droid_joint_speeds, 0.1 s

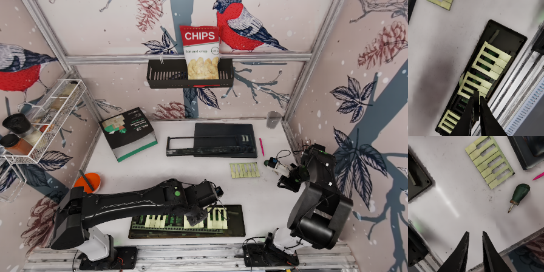R joints -30 85 61 -65 -20 -86, 249 -385 112, 19 28 -94, 82 -57 0, 20. L joints -72 95 75 -53 -8 -8, 134 -36 132, 24 -23 -94, -88 -46 -11, 8. Camera -131 -52 874, 65 -1 -76, -2 -100 0

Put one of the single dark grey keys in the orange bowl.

[0.00, 0.00, 0.00, 0.00, 0.00, 0.00, 0.78, 0.17, -0.48, -0.54, 0.10, -0.18, -0.19, 0.96]
